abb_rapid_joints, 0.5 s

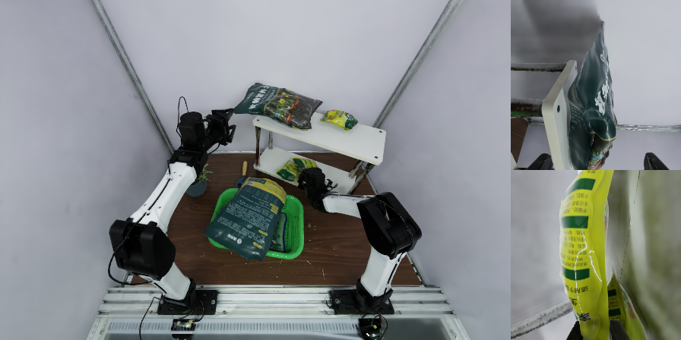R joints 21 111 58 31 20 111, 510 -174 115, 93 -2 -37, -36 25 -90, 15. L joints -10 97 94 3 21 -91, 516 151 413, 85 -53 -3, 4 1 100, 65. Camera -49 62 792, 65 0 -76, 0 -100 -1
T_ROB_R: MoveAbsJ [20.9,110.7,58.1,30.7,19.7,110.9], vmax, fine, tool0;
T_ROB_R: g_MoveTo 15.3;
T_ROB_L: MoveAbsJ [-10.1,97.3,93.6,2.6,21.1,-90.8], vmax, fine, tool0;
T_ROB_L: g_MoveTo 65.0;

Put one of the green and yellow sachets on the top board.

T_ROB_R: MoveAbsJ [28.6,83.3,50.6,12.0,25.7,110.7], vmax, fine, tool0;
T_ROB_R: g_MoveTo 10.2;
T_ROB_L: g_MoveTo 65.4;
